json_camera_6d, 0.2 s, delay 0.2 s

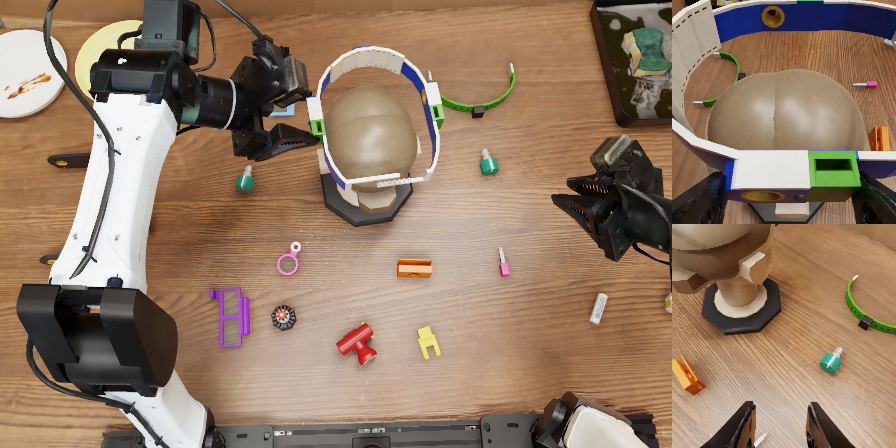R 293 -39 712, -59 -33 74, 68 -70 23, 26. L -39 -134 707, 84 3 53, 16 94 -30, 60. Camera 888, -3 -33 -94
{"right": {"position": [0.293, -0.039, 0.712], "rotation": [-0.438, -0.636, -0.636, 0.681, -0.696, 0.228], "gripper": 0.026}, "left": {"position": [-0.039, -0.134, 0.707], "rotation": [0.513, -0.334, -0.791, 0.155, 0.942, -0.297], "gripper": 0.060}}

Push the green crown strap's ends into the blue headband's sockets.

{"right": {"position": [0.293, -0.038, 0.712], "rotation": [-0.439, -0.636, -0.635, 0.681, -0.696, 0.228], "gripper": 0.026}, "left": {"position": [-0.044, -0.140, 0.723], "rotation": [0.469, -0.358, -0.807, 0.150, 0.933, -0.327], "gripper": 0.019}}
